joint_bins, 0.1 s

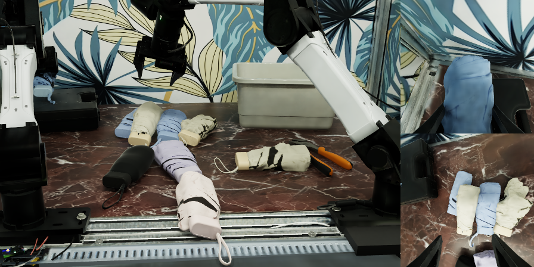R joints 49 135 134 -59 15 47, 411 100 165, 50 21 -84, 1 -97 -23, 72. L joints 12 146 137 -37 6 -1, 647 434 118, 69 6 -72, 16 -98 7, 57. Camera -663 61 416, 94 -6 -35, -6 -100 0

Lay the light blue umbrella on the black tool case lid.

129 131 128 128 128 132 196 128 129 127 128 128 128 43
